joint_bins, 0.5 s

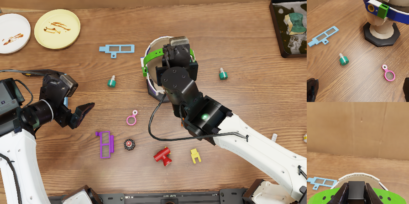R joints 45 85 62 3 37 13, 390 -7 284, 96 12 -25, 12 -99 0, 17. L joints 27 71 59 -53 50 59, 294 250 224, 58 -57 -58, -71 -71 0, 89. Camera 36 34 888, 33 1 -94, -3 -100 -3

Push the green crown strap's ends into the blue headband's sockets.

128 128 128 127 128 128 0 128 128 128 128 128 128 242
